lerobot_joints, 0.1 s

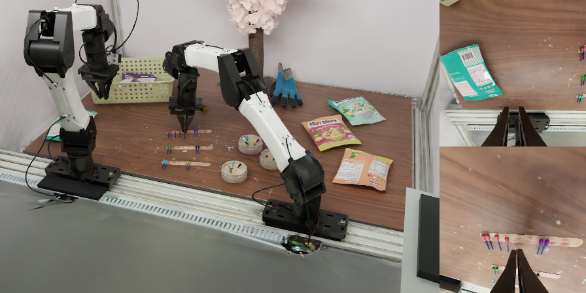R joints 55 150 138 -77 -5 33, 282 117 27, -7 7 -99, 36 -93 -9, 5. L joints 10 75 61 -74 0 11, 211 343 141, 4 0 -100, 0 -100 0, 15. Camera -916 -390 828, 79 26 -56, 31 -95 0
{"right_j1.pos": 54.6, "right_j2.pos": 149.6, "right_j3.pos": 138.3, "right_j4.pos": -77.2, "right_j5.pos": -5.2, "right_j6.pos": 33.2, "right_grip.pos": 5, "left_j1.pos": 10.1, "left_j2.pos": 74.6, "left_j3.pos": 61.2, "left_j4.pos": -73.9, "left_j5.pos": 0.5, "left_j6.pos": 10.6, "left_grip.pos": 16}

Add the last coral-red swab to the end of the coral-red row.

{"right_j1.pos": 54.5, "right_j2.pos": 151.1, "right_j3.pos": 139.2, "right_j4.pos": -74.8, "right_j5.pos": -3.1, "right_j6.pos": 33.3, "right_grip.pos": 3, "left_j1.pos": 10.1, "left_j2.pos": 74.6, "left_j3.pos": 61.2, "left_j4.pos": -73.9, "left_j5.pos": 0.5, "left_j6.pos": 10.6, "left_grip.pos": 17}
